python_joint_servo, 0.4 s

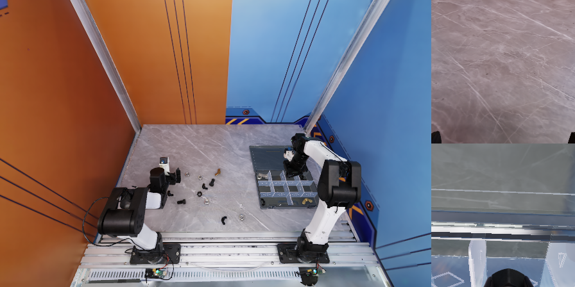R joints -5 111 82 -63 -1 -7, 344 -330 64, -3 1 -100, 4 -100 -1, 23. L joints 0 91 20 44 -1 2, 377 305 70, 90 1 -44, -1 -100 -5, 95. Camera -123 56 875, 65 0 -76, 0 -100 0
right.servo_j([-0.079, 1.932, 1.428, -1.100, -0.011, -0.127])
right.gripper.move(0.023)
left.servo_j([-0.003, 1.581, 0.355, 0.777, -0.017, 0.034])
left.gripper.move(0.095)

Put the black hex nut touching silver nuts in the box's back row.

right.servo_j([-0.092, 1.967, 1.360, -0.977, -0.008, -0.130])
right.gripper.move(0.000)
